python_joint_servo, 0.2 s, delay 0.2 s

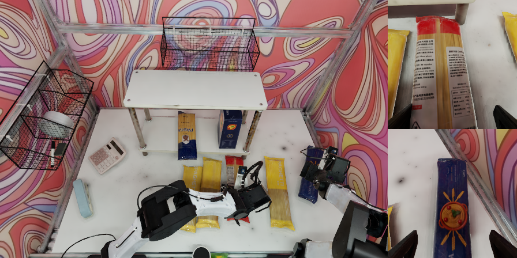R joints -24 79 33 1 2 1, 322 -455 83, 64 -33 -70, -45 -89 1, 87. L joints -70 128 86 -18 -35 -50, 266 -142 33, 68 -18 -72, -19 -98 6, 94. Camera -115 51 891, 63 -1 -78, 0 -100 1
right.servo_j([-0.419, 1.375, 0.577, 0.025, 0.034, 0.017])
right.gripper.move(0.087)
left.servo_j([-1.220, 2.234, 1.498, -0.308, -0.613, -0.871])
left.gripper.move(0.094)

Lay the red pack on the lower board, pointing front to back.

right.servo_j([-0.425, 1.375, 0.579, 0.017, 0.012, 0.014])
left.servo_j([-1.239, 2.260, 1.506, -0.266, -0.586, -0.893])
